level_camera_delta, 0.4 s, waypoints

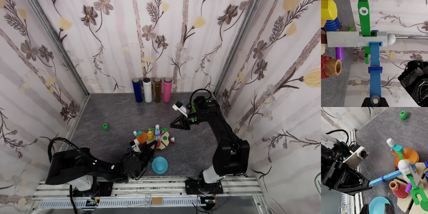R 66 619 392, -90 42 -8, 18 54 82, 17. L -26 705 329, 54 3 84, -1 -100 4, 11. Camera 877, 0 77 64, 100 0 0

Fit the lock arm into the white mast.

R500500500500500500499 L497499515501495499489
